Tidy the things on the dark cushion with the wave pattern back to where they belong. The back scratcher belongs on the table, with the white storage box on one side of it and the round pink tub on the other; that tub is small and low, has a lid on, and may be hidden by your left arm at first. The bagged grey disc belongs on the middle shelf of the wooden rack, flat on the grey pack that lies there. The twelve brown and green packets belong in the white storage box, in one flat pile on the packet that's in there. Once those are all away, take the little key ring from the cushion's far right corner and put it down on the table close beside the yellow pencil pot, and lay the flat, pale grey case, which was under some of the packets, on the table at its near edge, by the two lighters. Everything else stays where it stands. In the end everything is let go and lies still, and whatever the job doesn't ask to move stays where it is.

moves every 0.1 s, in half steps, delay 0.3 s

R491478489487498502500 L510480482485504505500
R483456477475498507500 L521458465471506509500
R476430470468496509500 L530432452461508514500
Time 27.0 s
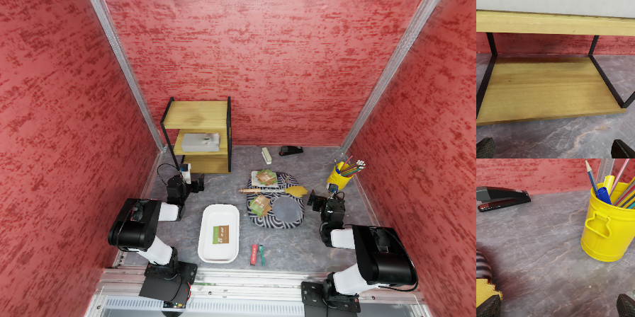C550 R598698364525532591597496475087 L445694389518530594598491484088

R468428466461496511500 L532426446456510517500
R466466454446496513500 L526462435442508520500
R468494442434496514500 L520496424431508524500
R469494435433496512500 L518500417428508524500
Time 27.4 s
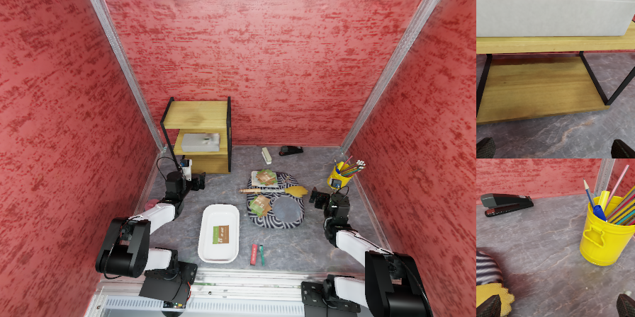C550 R597686363524536590597497476087 L449683385521536591598492481088

R468480434436496512500 L516484413432508525500
R466468433441496512500 L516470413436508523500
R468462431443496513500 L516468413438508525500
R468466431443496513500 L515474411435506525500
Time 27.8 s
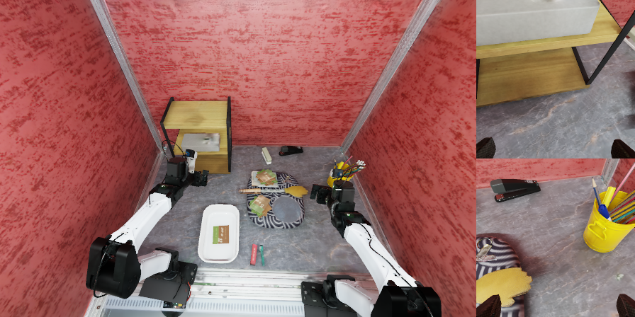C550 R592677359519557580598497479087 L454673378522559578597494477088

R468468431440496513500 L512474409434506526500
R466466430441496512500 L509468406435506525500
R466460427441496512500 L506464406438506525500
R472472432451498510500 L495484421452502521500
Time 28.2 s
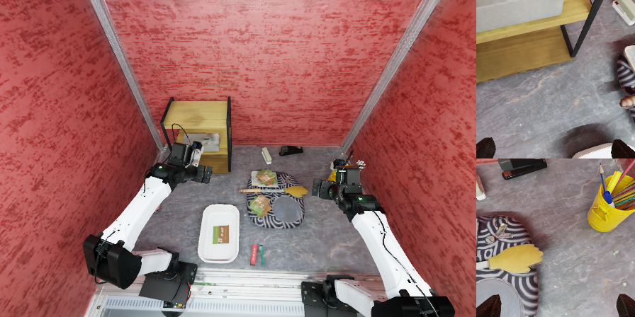C550 R588666353514573566598498482087 L460663370521578559596497471088

R478484438458498508500 L485502439465498515500
R485498444465500506500 L477516453477496511500
R488496457473500506500 L483510471486496509500
R488492465480500504500 L489502485492498506500
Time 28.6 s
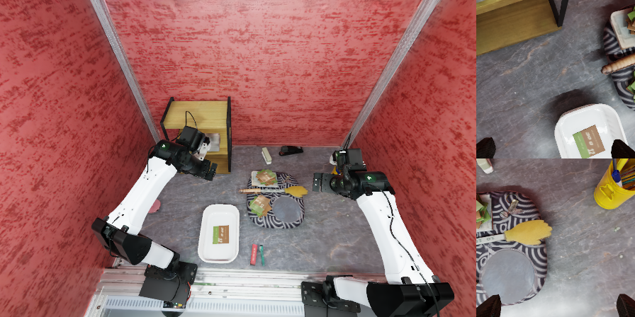C550 R583657348509586550599499485087 L464655362516590539594497467088

R487488472483500504500 L492500491496498504500
R487484475486498504500 L494498495
R490486481486500504500 L497496497
R492492482489500503500
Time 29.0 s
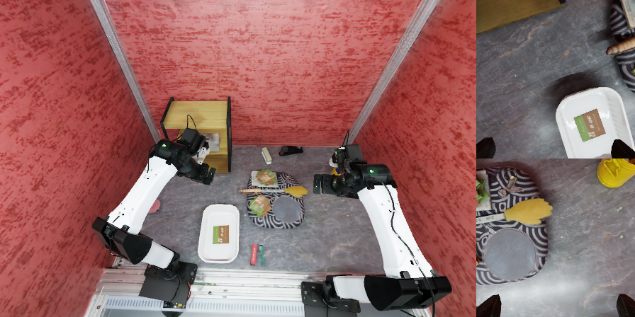C550 R582656343507592540599499485087 L462657358513594532595498468088

R493496483492500503500 L501496501
R494500486495500503500
R495498490
R497498492
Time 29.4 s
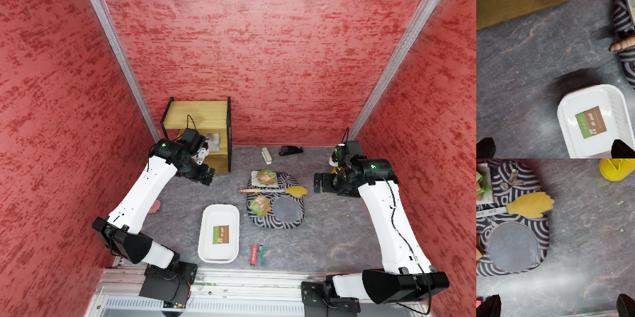C550 R581654342506593536599499485087 L462657357511594532595499469088

R497498492
R498496493
R498496496
R499496499
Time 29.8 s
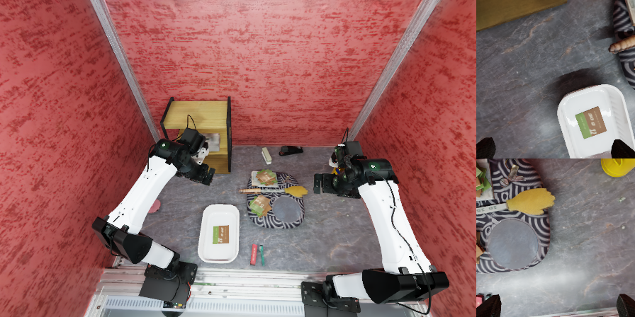C550 R581655341505594534599500485087 L462657357511594532595499469088

hold
hold
hold
L523516510503514497460
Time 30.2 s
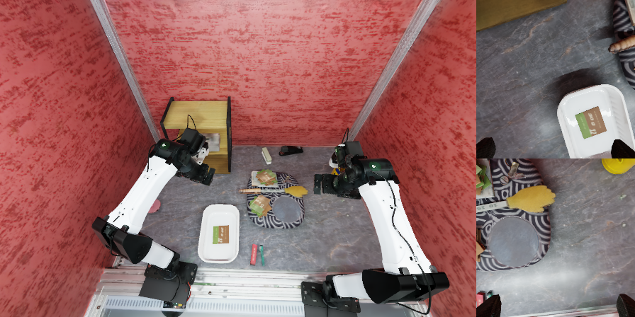C550 R581654340505594533599500485087 L462657357511594532595499469088

L545530516504530496460
L565546520505544494475
L574552523504552493495
L580554528505556491500
L583554531506558490500
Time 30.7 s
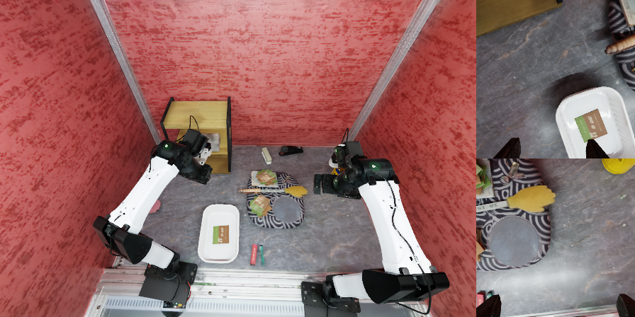C550 R580654340505594533599500485087 L465659358514594533593500463048

L582552528506560490500
L585550525508560488500
L585550525508560488500
L585552522506562487500
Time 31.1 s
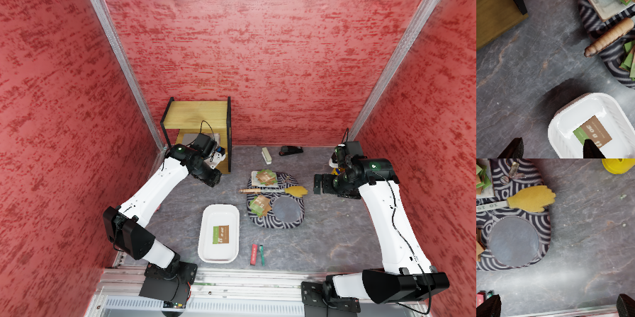C550 R580654340505594533599500485087 L475667362523593529581498441044

L585552522506562487500
L583552521506562487500
L583552518506562487500
L585548516506562487500
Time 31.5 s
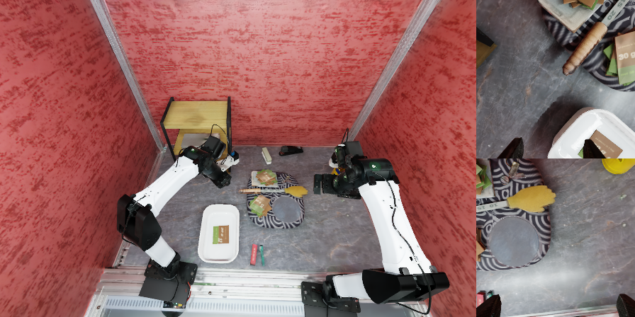C550 R580654340505594533599500485087 L486675366534591524562497422044

L580540515508558485500
L575528516509552484500
L563516513509546484500
L546506509506534487500
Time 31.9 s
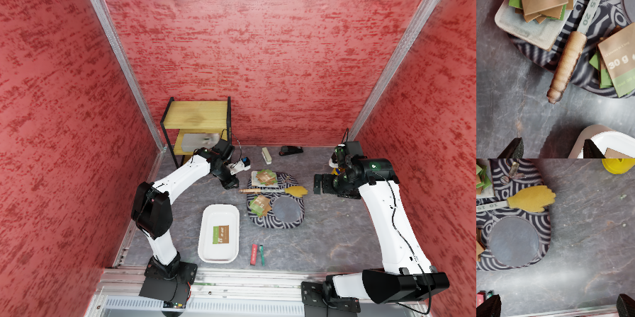C550 R580654340505594533599500485087 L496685369541590514539497408044

L540506506505528488500
L536506502501526490500
L534510501501524490500
L533512500500522492500
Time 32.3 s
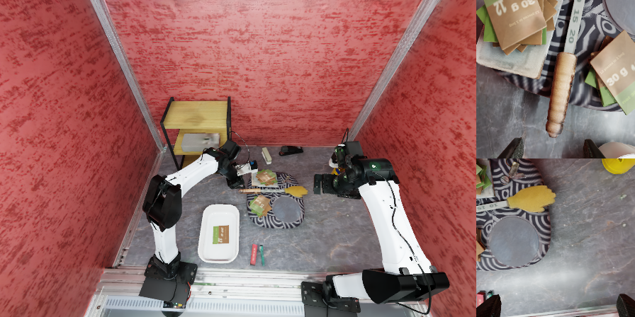C550 R580654340505594533599500485087 L504689371547588509521499402044

L527512497498520493500
L528510498498520493500
L527508497497520492500
L524510494497518492500
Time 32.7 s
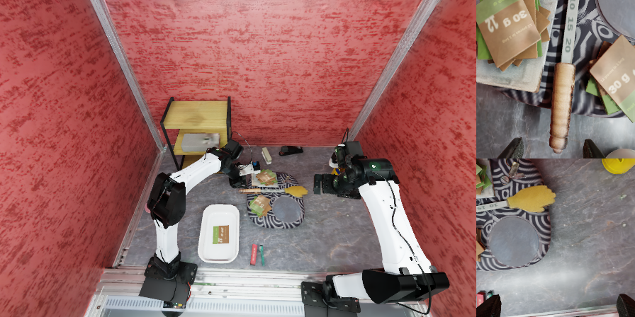C550 R580654340505594533599500485087 L507691373549587507513500401044

L518508492495514493500
L514504491495512493500
L512502492495508493500
L512500492495508493500
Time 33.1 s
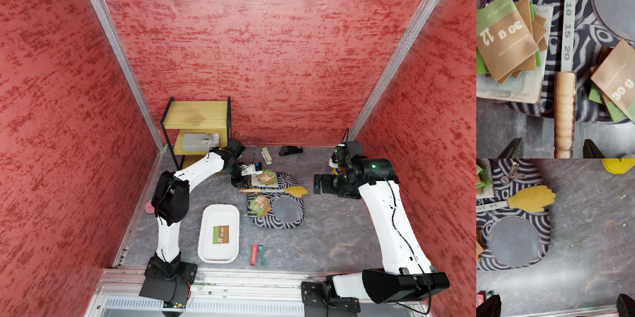C550 R580654340505594533599500485087 L510692374550586505507501400044

L512502492494506495500
L511502494494506495500
L508502494496506496500
L502502491
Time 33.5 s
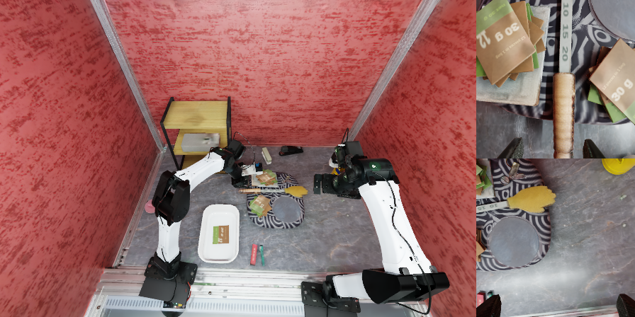C550 R580654340505594534599500485087 L510692374551586504505501400044

L501502493
L498502496
L497502497
hold
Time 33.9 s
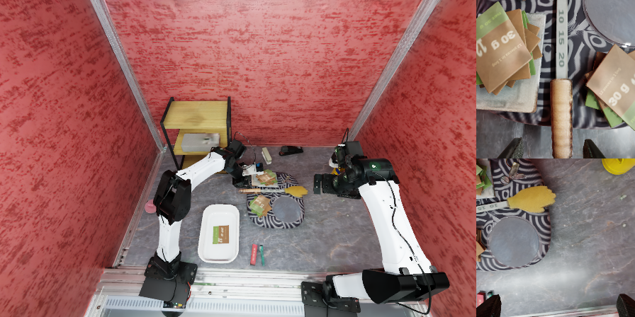C550 R580654340505594534599500485087 L512692373553585501502500400044

hold
hold
hold
L514518496500498500494
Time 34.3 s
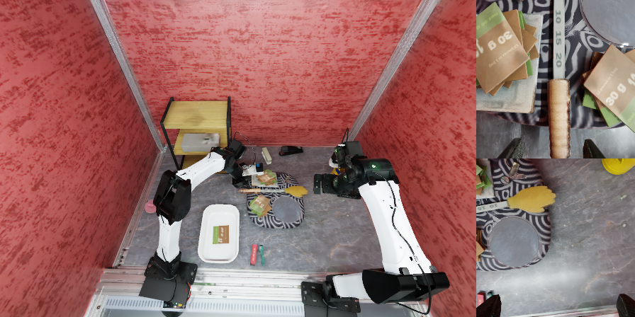C550 R580654340505594534599500485087 L512692373553585500502499400044

L531536493500498500494
L528536493
L528548496
L523546504501494501500
L523544507501492501500
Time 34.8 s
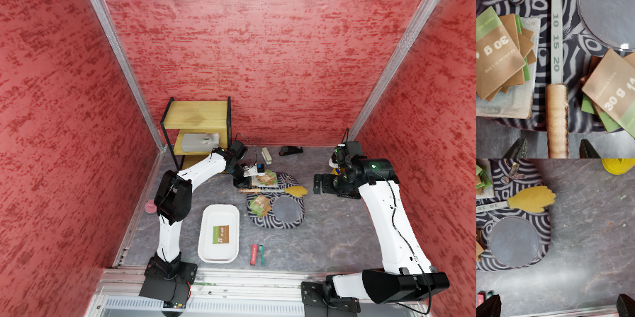C550 R580654340505594534599500485087 L514694371553585500501499400039

L516534506503492503500
L512530508503494503500
L508528509503494503500
L508530512503494503500
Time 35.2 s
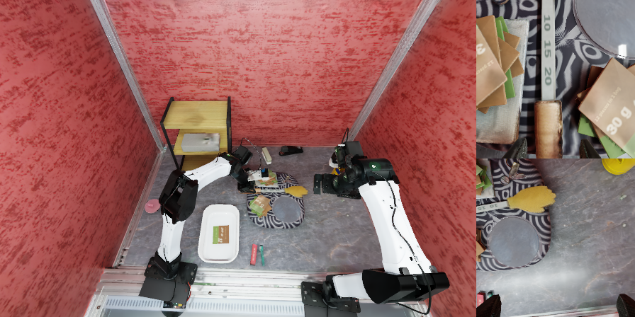C550 R580654340505594534599500485087 L518700370553585498500498400039

L508532509503494503500
L507530507503494503500
L506528505503494503500
L506528508503494503500
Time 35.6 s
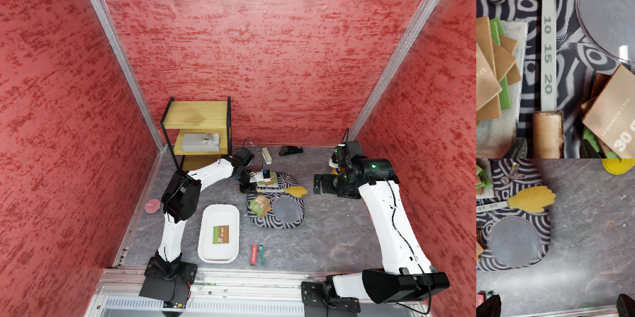C550 R580654340505594534599500485087 L520702370554584499501498400039

L503524508503494503500
L499522507502494504500
L498516506502496504500
L496514504502496504500
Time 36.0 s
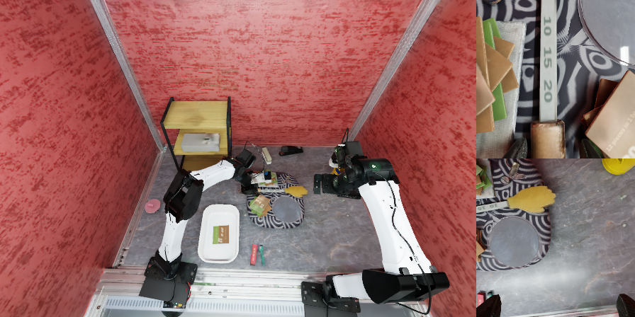C550 R580654340505594534599500485087 L522705370554584499501498400039

L496514504503496503500
L496512504503496503500
L497510503
L499506504
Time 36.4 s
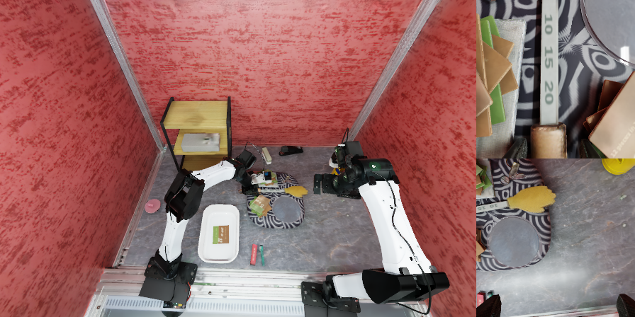C550 R580654340505594534599500485087 L522706371554584499501498400039

hold
hold
hold
hold
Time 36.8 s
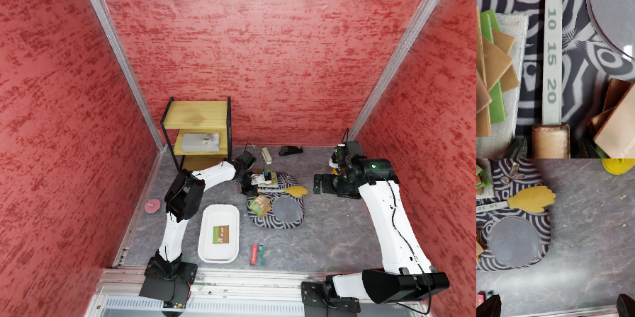C550 R580654340505594534599500485087 L522707371553585501503499400039

hold
hold
L499500499500500500461
L499500499500500500461
L499500499500500500476
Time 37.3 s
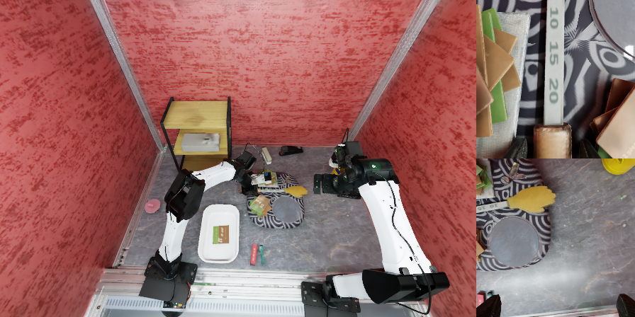C550 R580654340505594534599500485087 L522707371553585501503499400039

L499498499500500500476
L499498499500500500476
L499468499
L499438499
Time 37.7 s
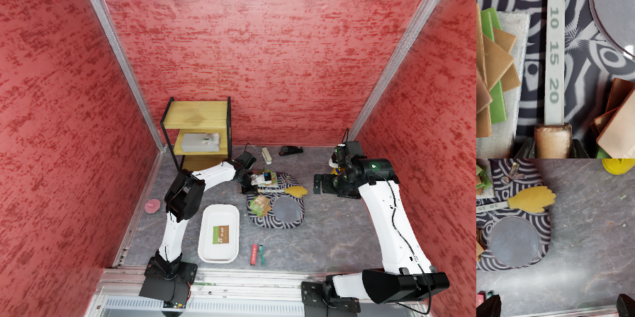C550 R580654340505594534599500485087 L522707371553585501503500400025

L497410497
L499388499
L481392491503494497490
L462400480503490497490
L434420468503482497490
L420440464504478496490
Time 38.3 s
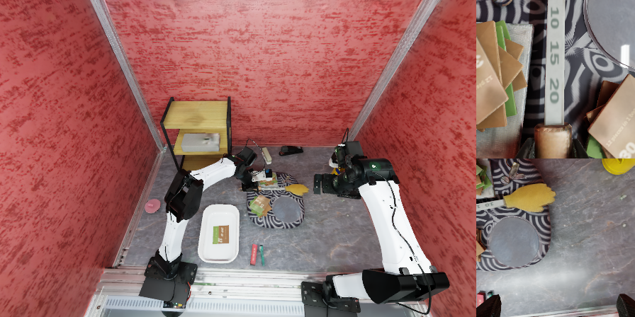C550 R580654340505594534599500485087 L522701371551586500504498400025

L423460472504478496490
L427466486508476494490
L430466491511474494490
L434466490512476492490
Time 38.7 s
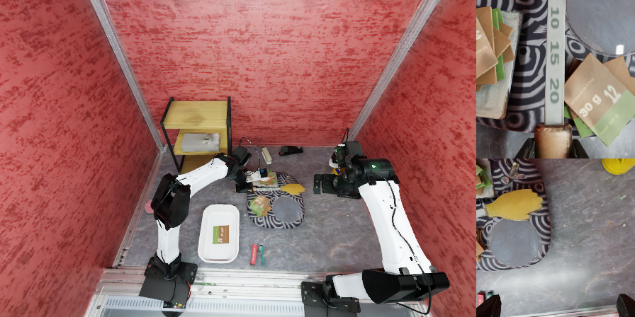C550 R580654340505594534599500485087 L512694364550587501510496401025

L431462490512474492490
L430464491514474491490
L433468491512476492490
L430470488512476492490
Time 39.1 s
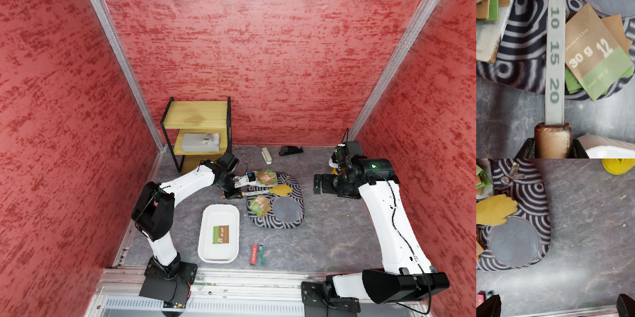C550 R580654340505594534599500485087 L500694358548588506521495402025

L428472487512474492490
L431474487511476494490
L428474484511476494490
L428476484511476494490
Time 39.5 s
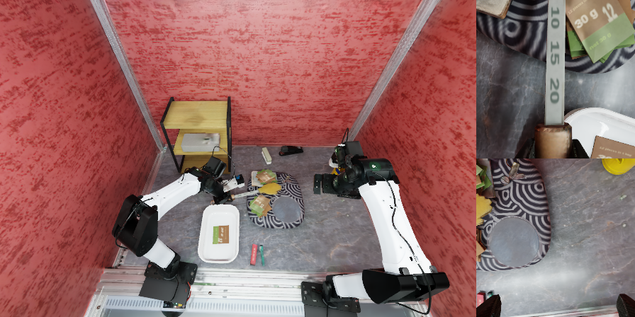C550 R580654340505594534599500485087 L488694354547587513533496406025

L428482481508476497490
L426482477508476497490
L423484475507476498490
L426488472504478498490
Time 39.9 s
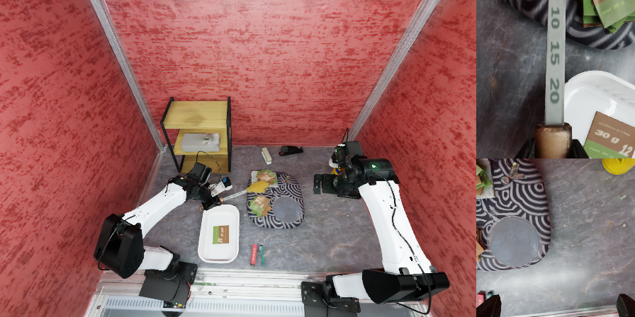C550 R580654340505594534599500485087 L476693350546586521545497411025

L424490468504480498490
L423492466504482498490
L428492463503484500490
L433490461504486498490
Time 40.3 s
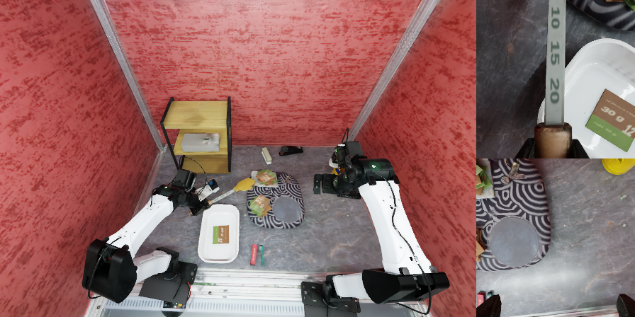C550 R580654340505594534599500485087 L464693346543586529557499418025

L435492458503488497490
L437494460503488497490
L437494457503490497490
L438494455503490497490
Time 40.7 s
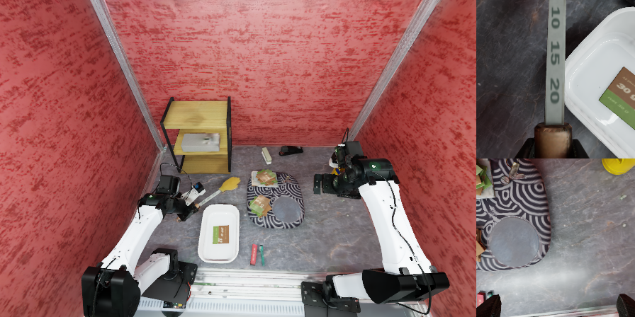C550 R580654340505594534599500485087 L451693342537586535568500427025

L444496455504492496490
L446498455504494496490
L448502453504496496490
L461500463504500496490
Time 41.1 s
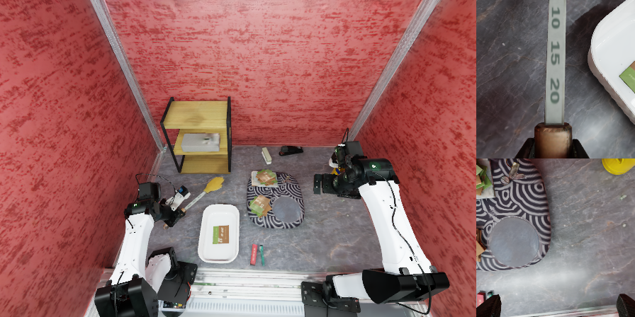C550 R580654340505594534599500485087 L437694337531586540579501438025

L470514468504502496490
L476526473507504495490
L485546481507504495490
L492558491508506497490
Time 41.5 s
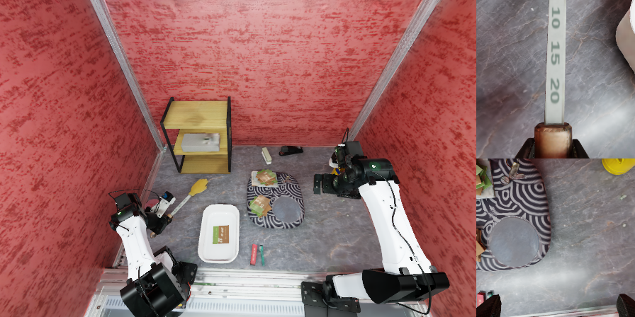C550 R580654340505594534599500485087 L425695331525587543585501448025

L502560504511510499490
L499552513514508502490
L494540519516504503490
L491518519516502503490
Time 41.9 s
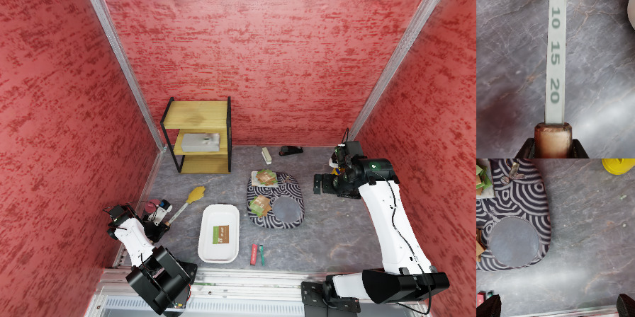C550 R580654340505594534599500485087 L422705326527587540586497449025

L491512519514502502490
L494510519514502502490
L499514516511502499490
L502510513511502499490
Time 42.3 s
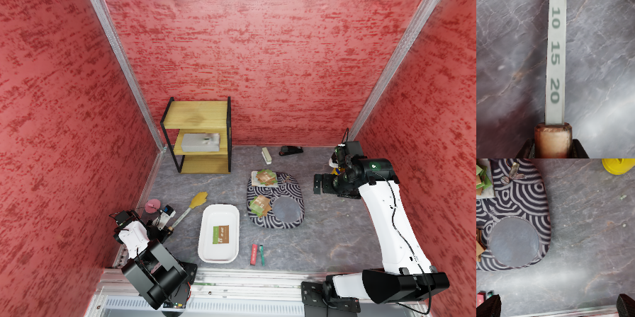C550 R580654340505594534599500485087 L422714325528587540585497447025

L501506514511502499490
L501506511508502500490
L500510508507502498490
L500512506
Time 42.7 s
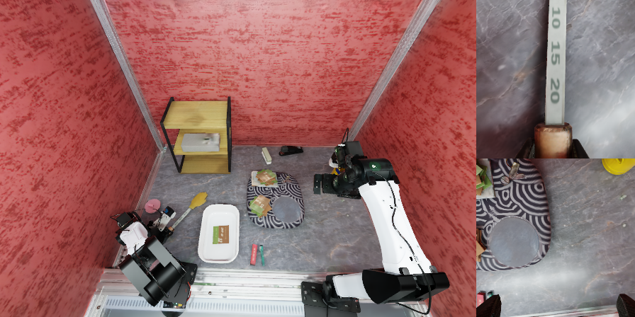C550 R580654340505594534599500485087 L422717326527587542585499447025

L500508503
hold
hold
hold
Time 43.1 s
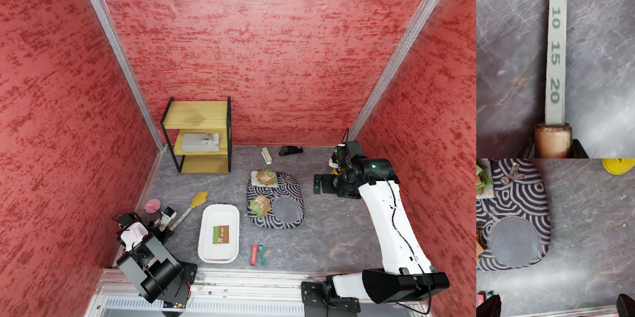C550 R580654340505594534599500485087 L422719328529585544585499447025

hold
L499498499501500501522
L500498497500500500522
L500498497500500500520
hold
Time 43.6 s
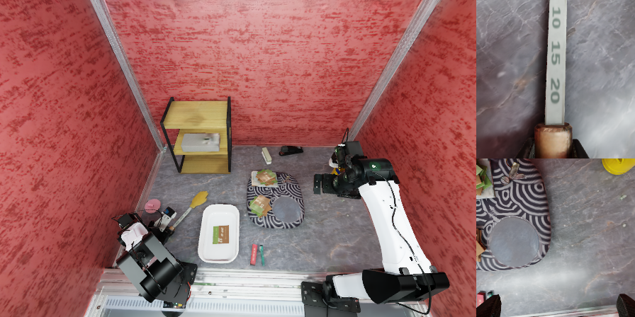C550 R580654340505594534599500485087 L422720328529585544585500447025

hold
hold
hold
L503470503
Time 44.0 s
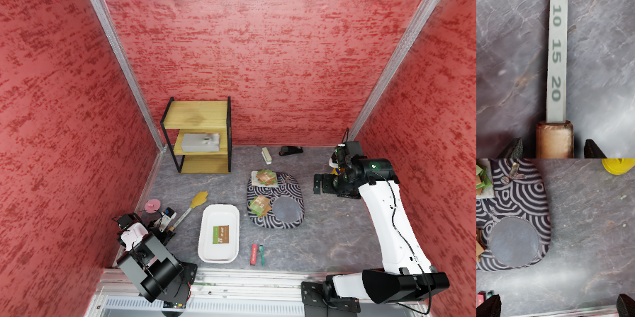C550 R580654340505594534599500485087 L421720328528585545584501446046

L503440505
L511416512503502500492
L521412516506504500492
L555432514507512495495
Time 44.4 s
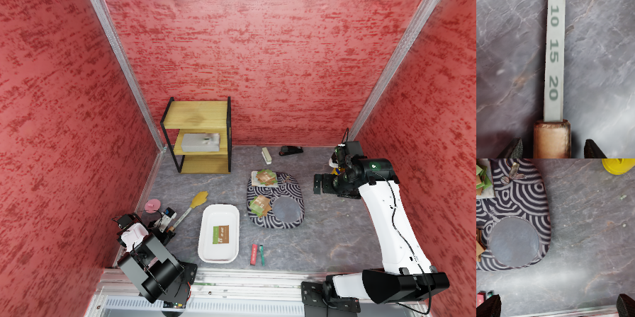C550 R580654340505594534599500485087 L422718327528585544584500446046

L576450517508516494500
L572464519508514494500
L569466524511512494500
L567466530514512494500
